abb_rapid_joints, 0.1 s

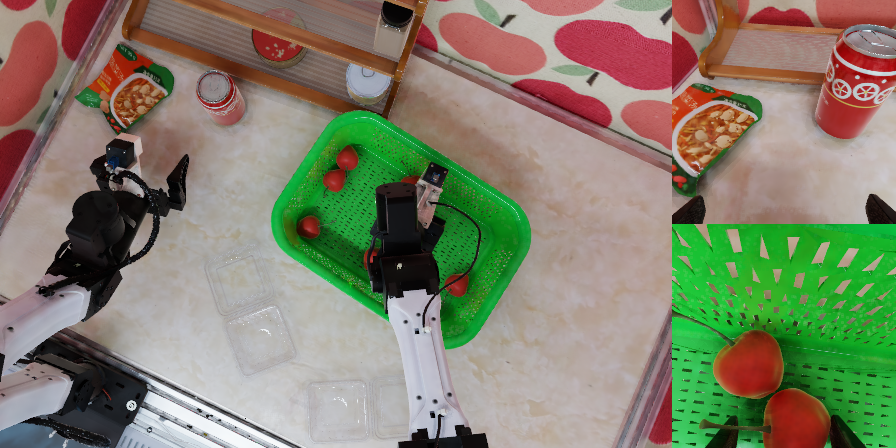R joints 30 132 99 -30 17 27, 491 -70 32, 52 -3 -85, -2 -100 2, 55. L joints 5 90 23 42 -6 -5, 388 352 81, 89 17 -43, 20 -98 2, 94. Camera 335 -3 966, 9 4 -100, 43 -90 0
T_ROB_R: MoveAbsJ [30.4,131.7,98.9,-30.0,16.7,27.3], vmax, fine, tool0;
T_ROB_R: g_MoveTo 55.5;
T_ROB_L: MoveAbsJ [4.7,90.0,23.0,41.6,-6.1,-4.7], vmax, fine, tool0;
T_ROB_L: g_MoveTo 93.8;

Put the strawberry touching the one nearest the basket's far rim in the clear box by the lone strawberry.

T_ROB_R: MoveAbsJ [29.7,131.6,98.9,-29.3,15.7,26.2], vmax, fine, tool0;
T_ROB_R: g_MoveTo 54.6;
T_ROB_L: MoveAbsJ [3.5,86.9,24.3,37.3,-7.2,-5.3], vmax, fine, tool0;
T_ROB_L: g_MoveTo 54.8;
